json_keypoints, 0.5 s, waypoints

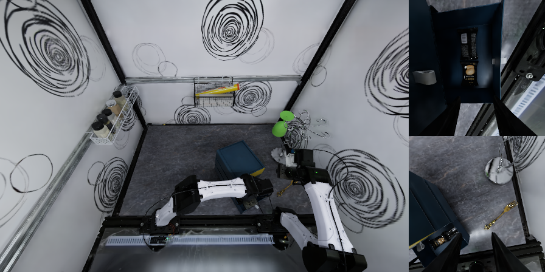R 207 -341 202, 48 -8 -87, -18 -98 0, 51. L 104 -143 104, 13 -16 -98, -92 -40 -6, 57. Camera -129 73 893, 65 -1 -76, -1 -100 0
{"right": {"points": [149.0, -331.1, 306.5, 212.9, -306.4, 201.8, 200.5, -376.0, 201.7]}, "left": {"points": [88.5, -124.1, 221.7, 68.7, -158.6, 102.2, 139.1, -128.0, 106.4]}}

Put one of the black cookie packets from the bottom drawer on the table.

{"right": {"points": [148.8, -331.0, 306.4, 212.9, -305.9, 201.8, 200.4, -376.6, 201.8]}, "left": {"points": [88.1, -133.5, 187.7, 67.9, -167.8, 67.9, 139.6, -136.5, 72.5]}}
